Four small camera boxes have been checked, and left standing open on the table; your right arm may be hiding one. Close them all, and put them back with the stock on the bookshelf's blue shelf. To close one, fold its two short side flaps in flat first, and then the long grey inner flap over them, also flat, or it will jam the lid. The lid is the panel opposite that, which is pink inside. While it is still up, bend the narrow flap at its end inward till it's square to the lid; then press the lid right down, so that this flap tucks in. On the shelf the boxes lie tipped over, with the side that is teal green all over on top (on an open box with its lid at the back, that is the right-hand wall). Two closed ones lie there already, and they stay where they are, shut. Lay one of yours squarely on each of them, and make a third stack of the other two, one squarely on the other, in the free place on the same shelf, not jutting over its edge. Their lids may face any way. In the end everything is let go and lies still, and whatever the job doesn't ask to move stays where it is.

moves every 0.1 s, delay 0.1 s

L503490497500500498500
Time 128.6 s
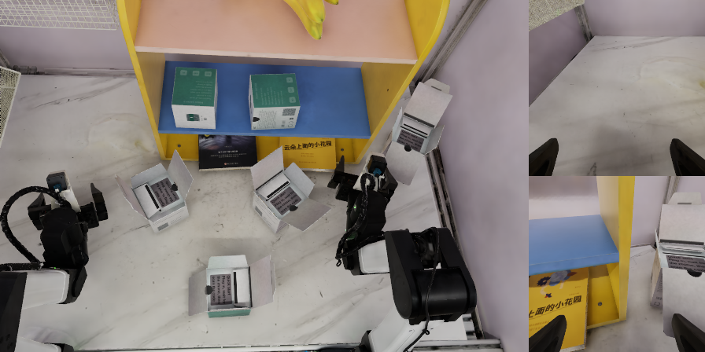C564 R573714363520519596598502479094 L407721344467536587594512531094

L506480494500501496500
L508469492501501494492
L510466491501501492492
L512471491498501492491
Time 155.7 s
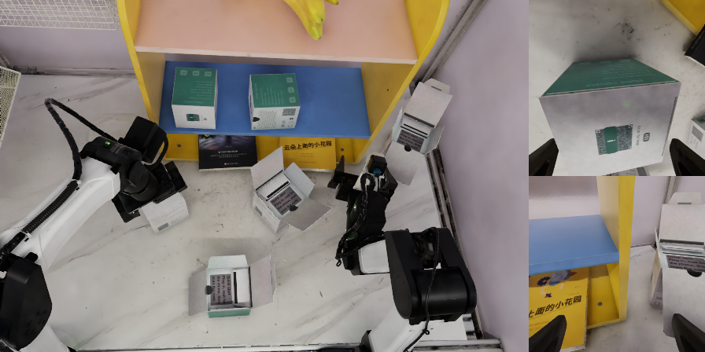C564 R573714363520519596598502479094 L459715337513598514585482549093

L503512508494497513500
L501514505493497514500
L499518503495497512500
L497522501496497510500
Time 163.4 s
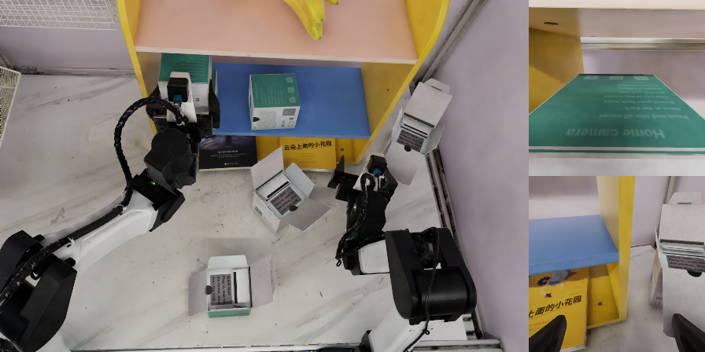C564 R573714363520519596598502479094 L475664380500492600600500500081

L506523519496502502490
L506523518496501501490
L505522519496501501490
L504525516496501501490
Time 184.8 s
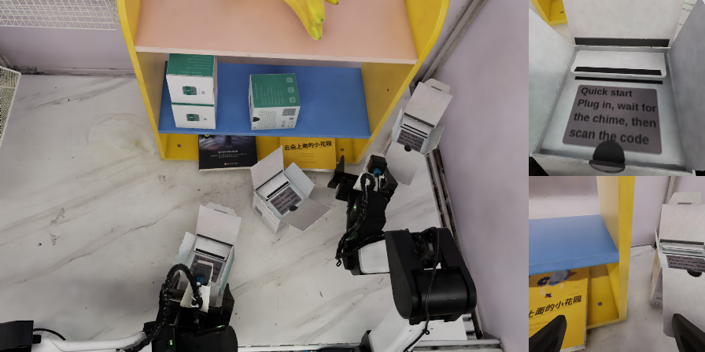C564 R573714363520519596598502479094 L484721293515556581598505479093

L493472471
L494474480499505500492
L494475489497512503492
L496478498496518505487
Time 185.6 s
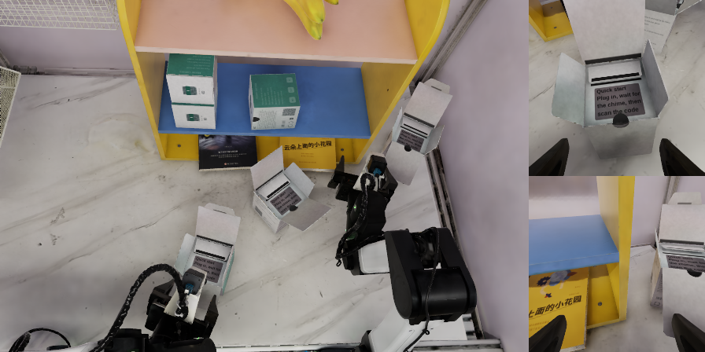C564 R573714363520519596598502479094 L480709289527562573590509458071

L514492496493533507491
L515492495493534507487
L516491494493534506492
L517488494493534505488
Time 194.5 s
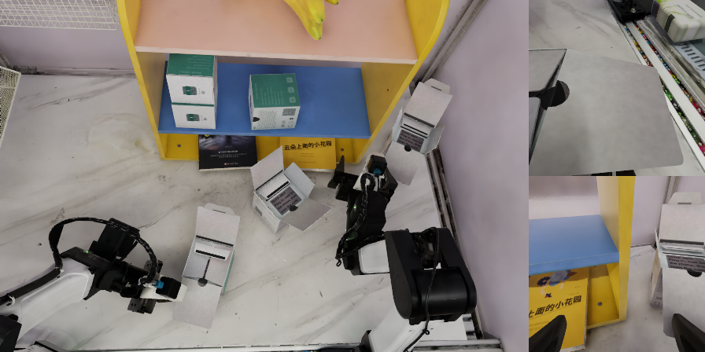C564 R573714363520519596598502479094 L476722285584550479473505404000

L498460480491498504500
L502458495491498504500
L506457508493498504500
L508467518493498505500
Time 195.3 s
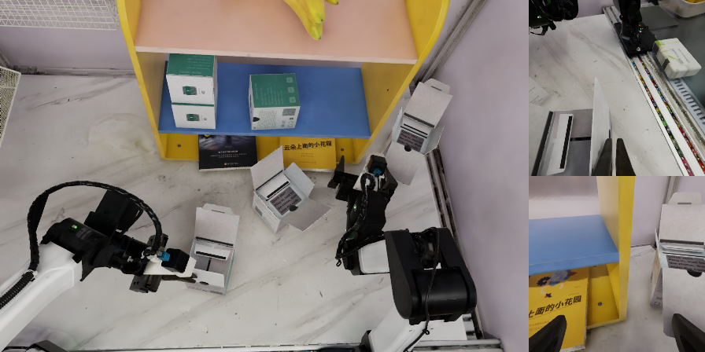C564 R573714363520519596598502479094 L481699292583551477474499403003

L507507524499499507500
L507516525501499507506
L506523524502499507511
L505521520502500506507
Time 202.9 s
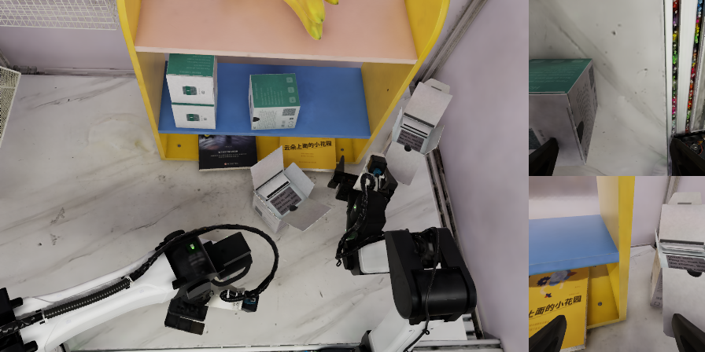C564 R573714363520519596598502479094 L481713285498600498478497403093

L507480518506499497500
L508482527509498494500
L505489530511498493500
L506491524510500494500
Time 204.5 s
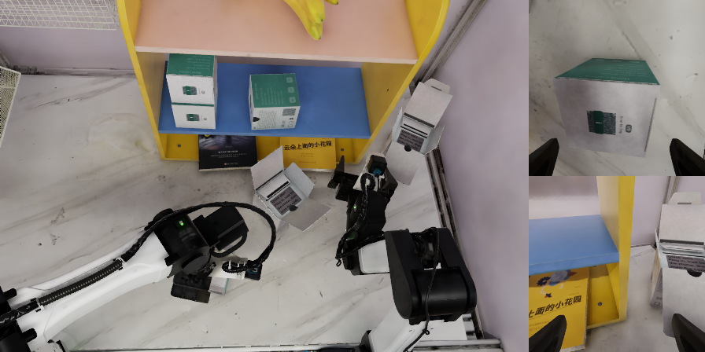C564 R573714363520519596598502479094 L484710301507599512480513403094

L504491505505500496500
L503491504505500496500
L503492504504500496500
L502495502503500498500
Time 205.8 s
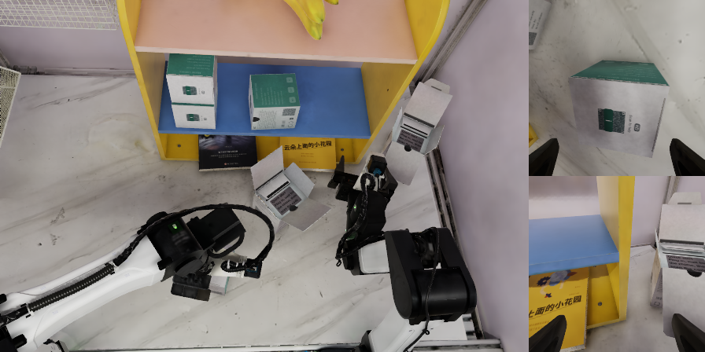C564 R573714363521519596598502479094 L485710302510598517481518404094

L507515502
L507510506
L507506509
L506506510
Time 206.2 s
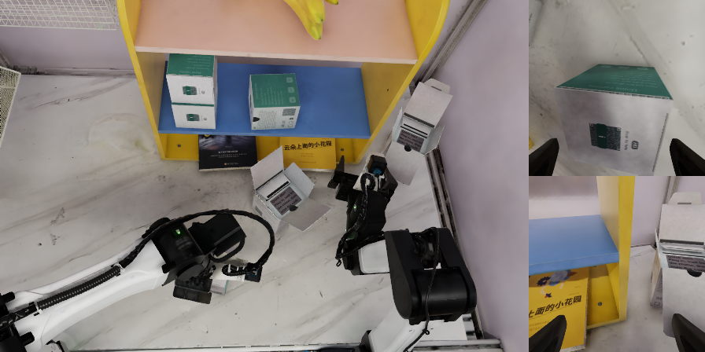C564 R573714363521519596598502479094 L486714302511598517480519404094

L505507509496500501500
L505509507491500502500
L506509505488501502500
L505509502485502502500
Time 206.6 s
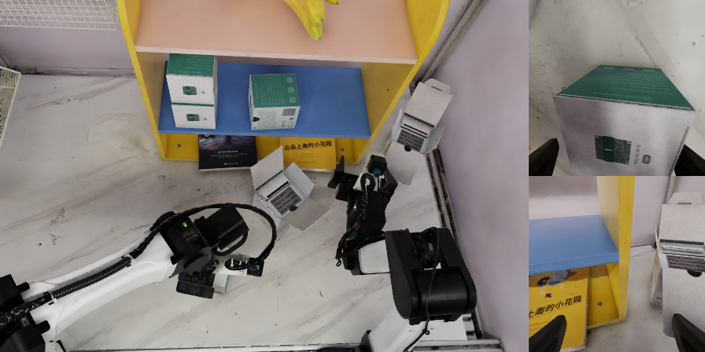C564 R573714363521519596598502479094 L486717304508599512481513403094

L504513499488502501500
L504517496490502500500
L504522494492501500500
L504526492492501500500
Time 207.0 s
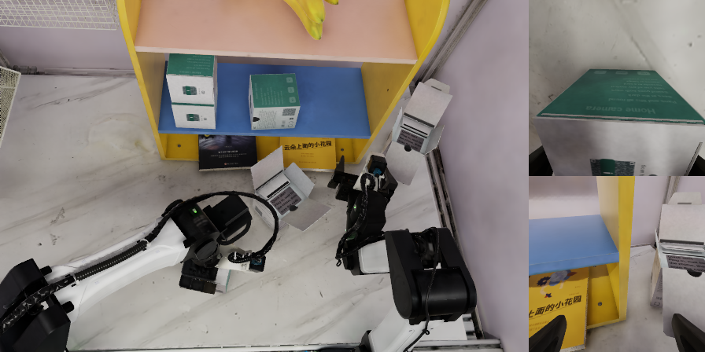C564 R573714363521519596598502479094 L487720305507600504480505402094

L502522493493501501500
L501515494494501500500
L502507496495501499500
L501505496496501499500
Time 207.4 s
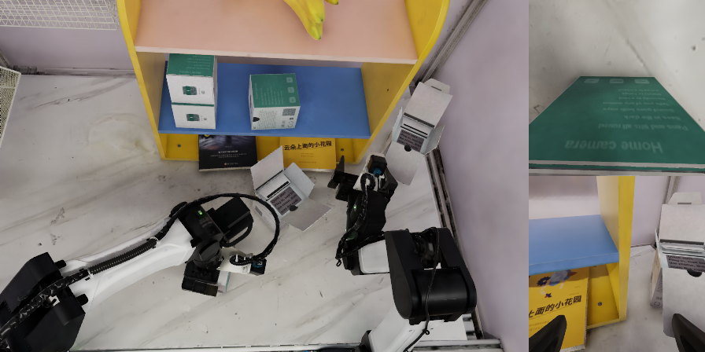C564 R573714363521519596598502479094 L488725304507600501479502402094

L500505496496500500488
L500505495496500500488
L499505496496500501493
L499505496496500501500
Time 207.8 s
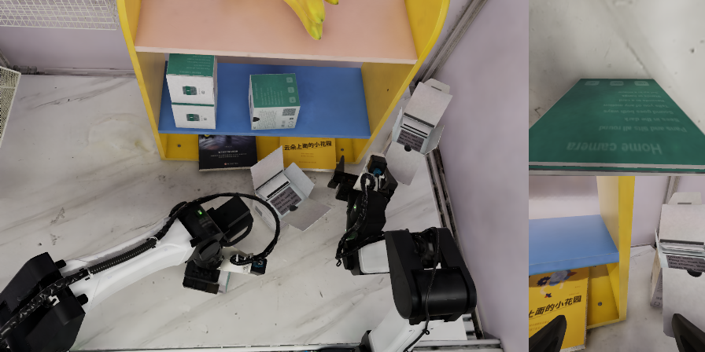C564 R573714363521519596598502479094 L488725304507600500479502402084

L499505496497500501500
L500504496
L500504497498500501485
L500504497498500501485
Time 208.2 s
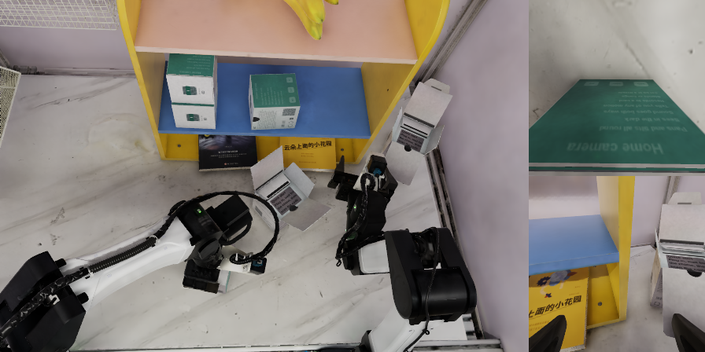C564 R573714363521519596598502479094 L488725304508600499480501402083

L500504497498500501488
L500504497498500501489
L500504497498500501489
L500504497498500501489
L502488498498499494490
L503471500498498486490
L508461505502493482490
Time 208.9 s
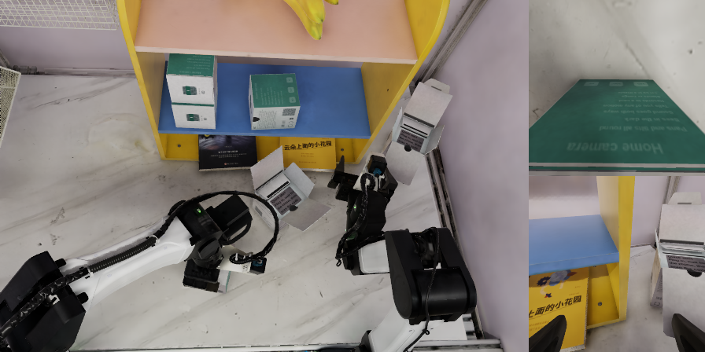C564 R573714363521519596598502479094 L488724304510599497481499402081

L513453510507489479490
L520448516513486479490
L523448521516483478490
L523449524517481479490
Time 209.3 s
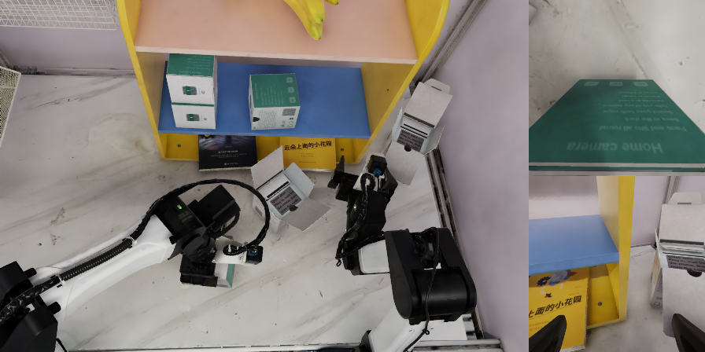C564 R573714363521519596598502479094 L490716306524597503491506401081

L523450526518480479490
L522448529519479479490
L523445530521479479490
L523442531522478478490
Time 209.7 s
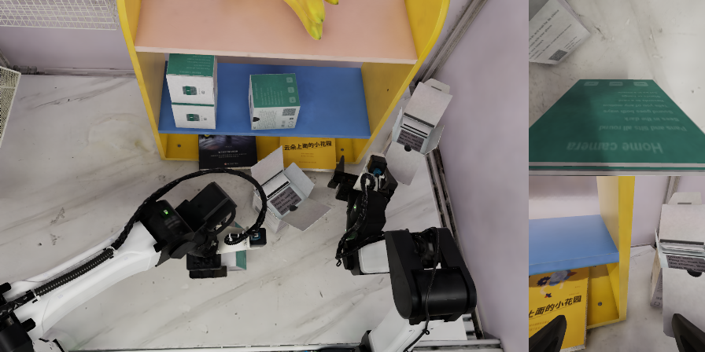C564 R573714363521519596598502479094 L494709311534592518509516402081

L524439532523478477490
L523437533523477477490
L523435534524477476490
L522432535524476475490
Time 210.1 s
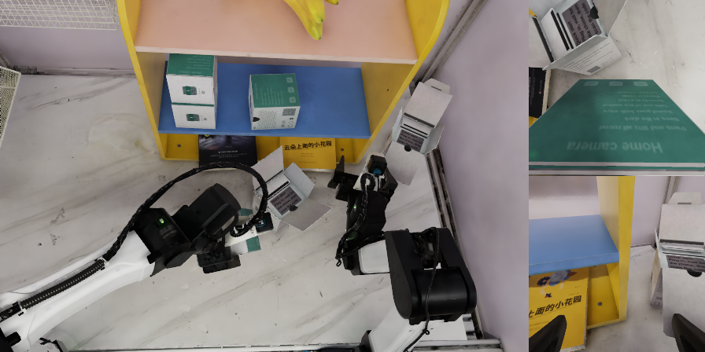C564 R573714363521519596598502479094 L499702316540585535527525407081

L522428536525476474490
L516435530521481477490
L516431530522481476490
L517428531523479475490
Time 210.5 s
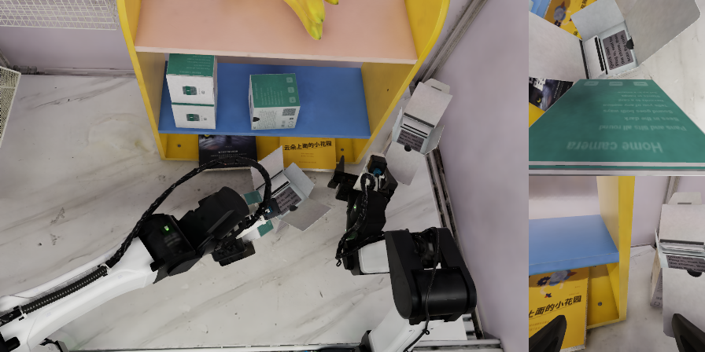C564 R573714363521519596598502479094 L502697321541577549542532415081

L515431526522482477490
L517428528523481475490
L517426531523480474490
L514430528521482476490
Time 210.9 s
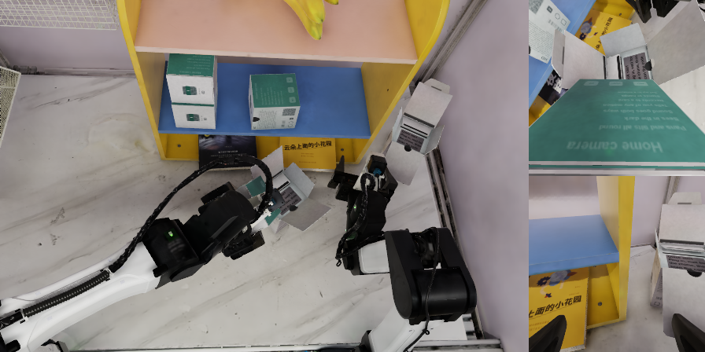C564 R573714363521519596598502479094 L505692325540568561554536424080

L516429530522481475490
L517426532523479473490
L516429528521482475490
L515425529523480473490
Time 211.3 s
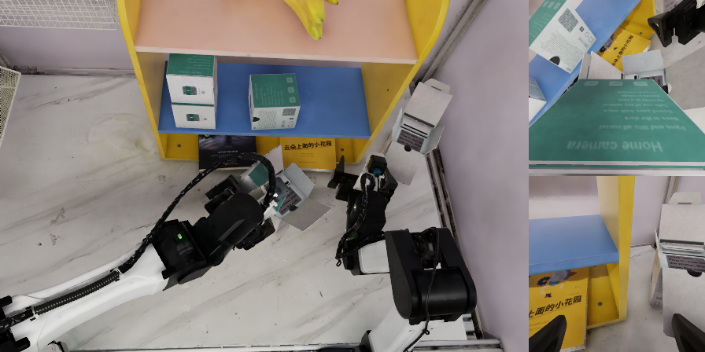C564 R573714363521519596598502479094 L508688330537559572565539435080

L510429523520484476490
L511425526522481474490
L508430521519484476490
L510427524521482474490
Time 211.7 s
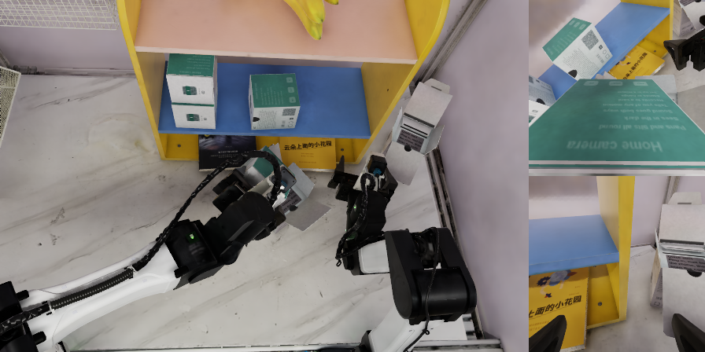C564 R573714363521519596598502479094 L511684335534549580574539445081

L510425525523480472490
L508428522521482473490
L507428523522480472490
L506427524523478470490
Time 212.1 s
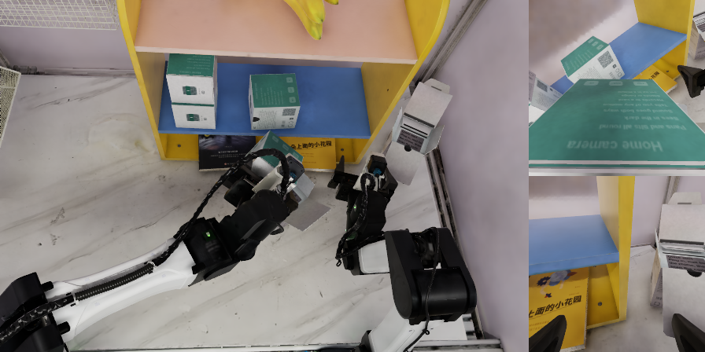C564 R573714363521519596598502479094 L515680340528537589582538458081

L504429520521481472490
L503432521521480471490
L501434522522479469490
L503436525523478468490
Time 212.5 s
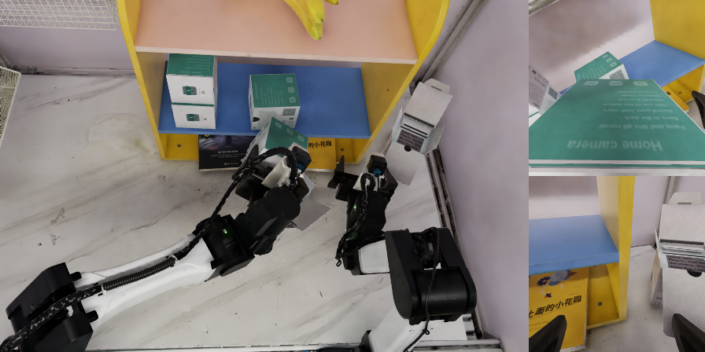C564 R573714363521519596598502479094 L519677347519524595590534473081

L500441523522478469490
L496442519521480471490
L492440511518484474490
L490440508517486475490
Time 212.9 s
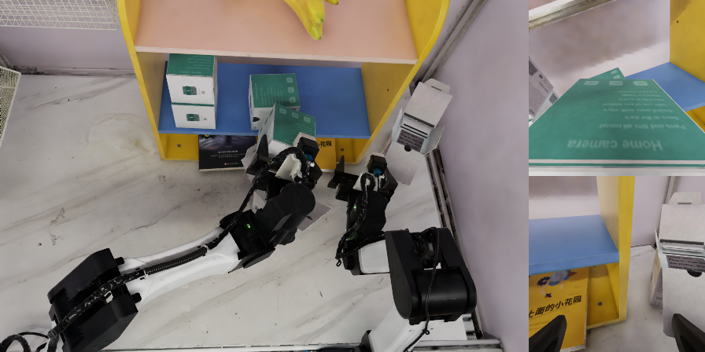C564 R573714363521519596598502479094 L524677354509512599596526488081

L489441506516487476490
L491444507515487477490
L491450507514487478490
L491453507514488479490
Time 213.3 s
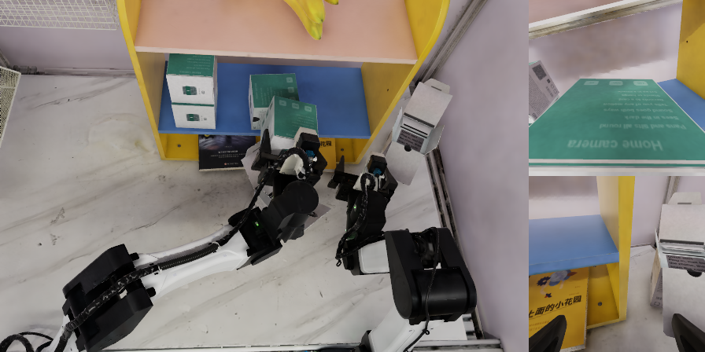C564 R573714363521519596598502479094 L525674357503504600598520496081

L490454507513488480490
L488454504512490481490
L486453502511491482490
L485452499510493483490
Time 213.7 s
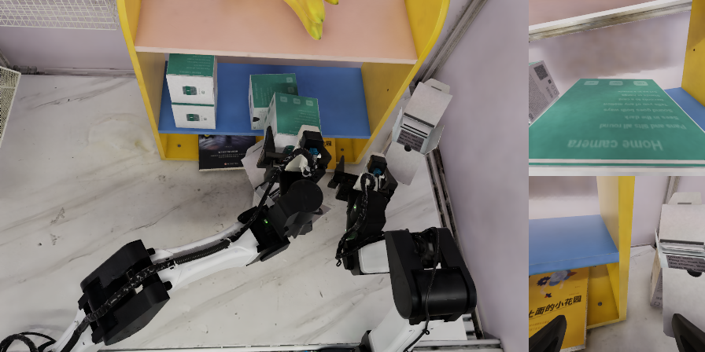C564 R573714363521519596598502479094 L525674359499500600599516501081

L487453498509493483490
L488455498509494484490
L488456498508494485490
L490462498507496486490
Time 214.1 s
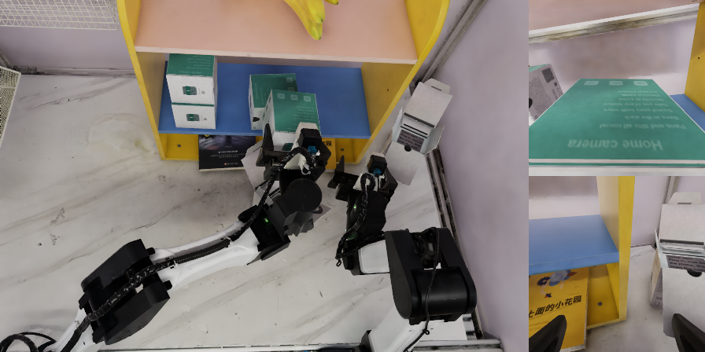C564 R573714363521519596598502479094 L524671359496498600599513504081

L492472498505497490490
L494480498504499493490
L496485498503500495490
L498488498502501497490
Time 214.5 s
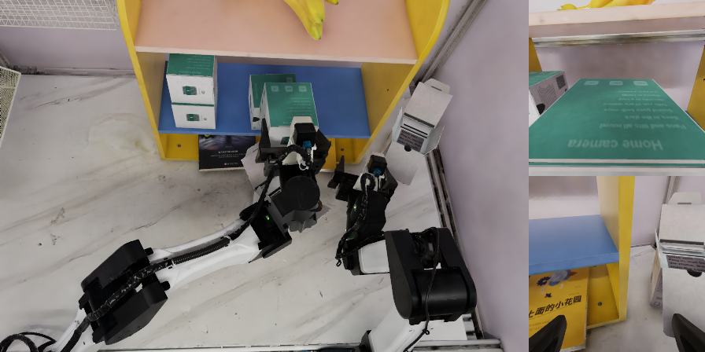C564 R573714363521519596598502479094 L522665359491493599600503509081

L499490498
L499492498
L499493498
L500496499
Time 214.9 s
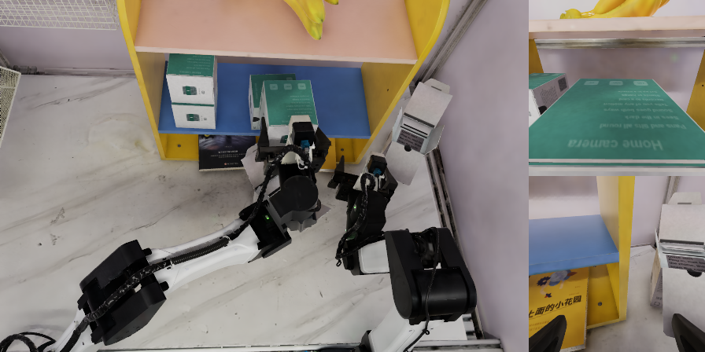C564 R573714363521519596598502479094 L522662359491492599600501509081

hold
L502504500
L503506501
L503506501
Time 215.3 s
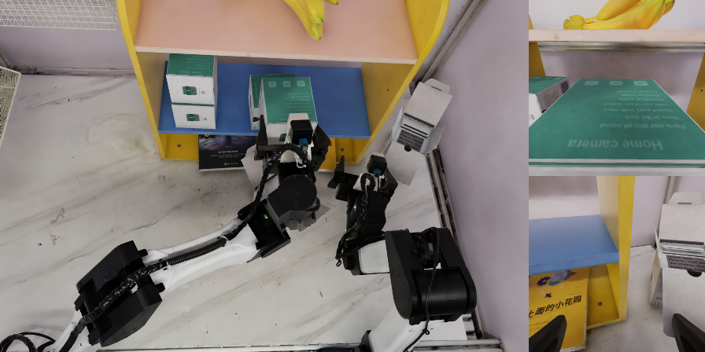C564 R573714363521519596598502479094 L521661358491492599600500509081

L503506501
L502505501
L502505501
L501506501
L501505500
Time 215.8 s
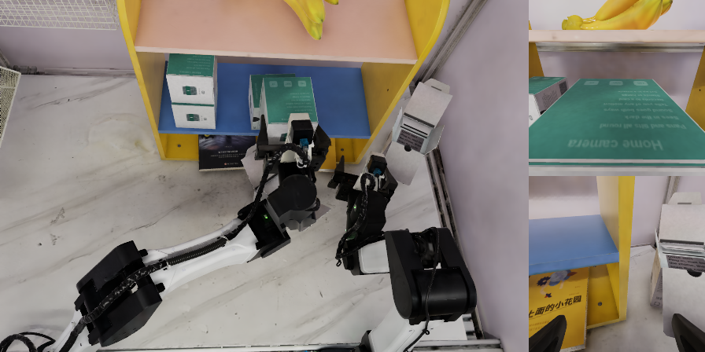C564 R573714363521519596598502479094 L522661358492492599600501508081

L501505500
L501505500
L501505500
L500504500
L499506514
L498508527
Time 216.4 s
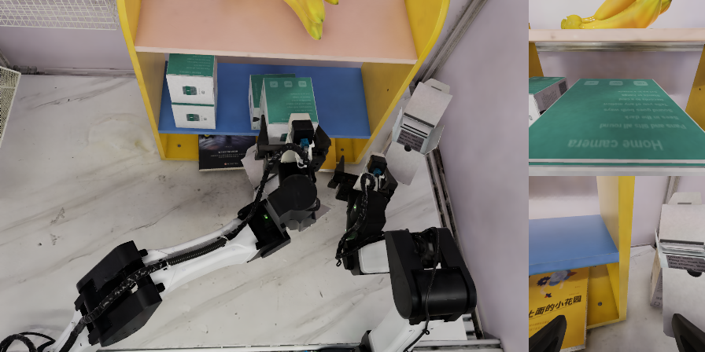C564 R573714363521519596598502479094 L522661359492492599600501508081

L497509540
L499509546
L502512544
L505513540
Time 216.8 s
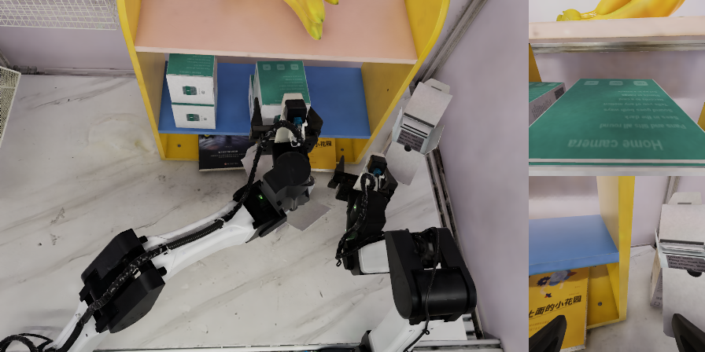C564 R573714363521519596598502479094 L518662372489492599599503511081

L507514535499502498490
L507514532499502498490
L506515529499502498490
L504516528
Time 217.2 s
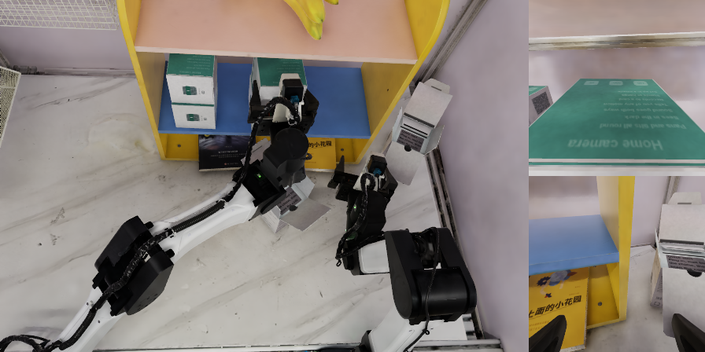C564 R573714363521519596598502479094 L518665382490493599599504510081

L504517522
L504518516500501497490
L504518509501501497490
L504516504501500496490
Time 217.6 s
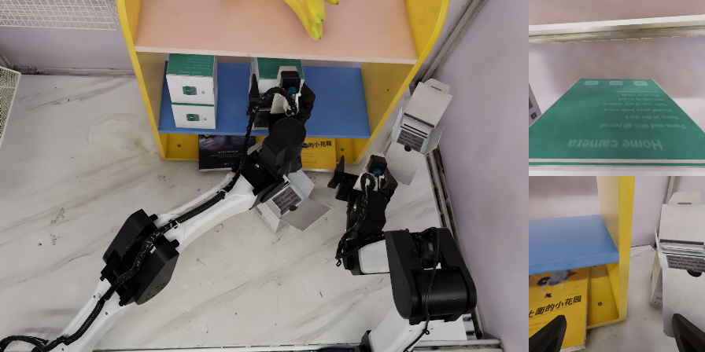C564 R573714363521519596598502479094 L518670388491494599599505509081

L504514503501500496490
L504513503501500497490
L504513503501500497514
L503513503
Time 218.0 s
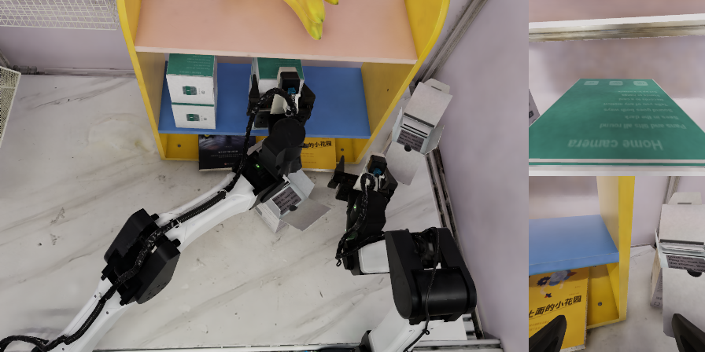C564 R573714363521519596598502479094 L518670388491494599600504509083

L504513502500500497496
L503517503499500499489
L503519503498499500494
L503518503
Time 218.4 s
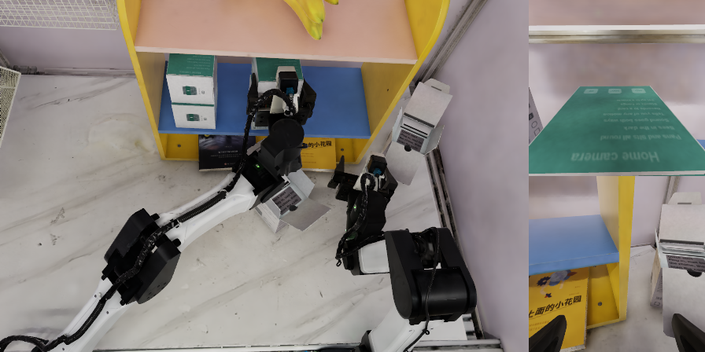C564 R573714363521519596598502479094 L518668388491491599600500509084

L503518502497500502500
L503517502497500502500
L503517501497500503511
L502517501497500503511
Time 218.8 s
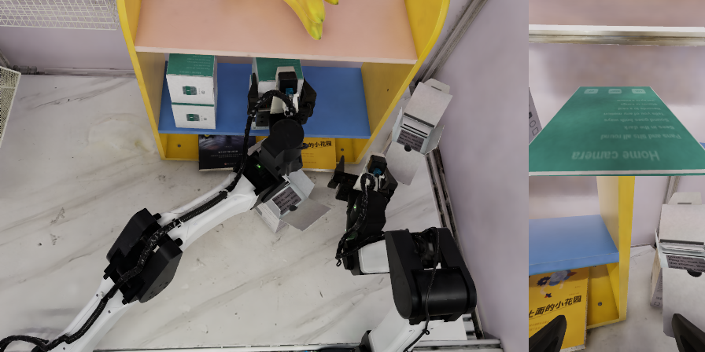C564 R573714363521519596598502479094 L519669388491491599600498509087

L502514501497500504507
hold
L499491498
L499491498
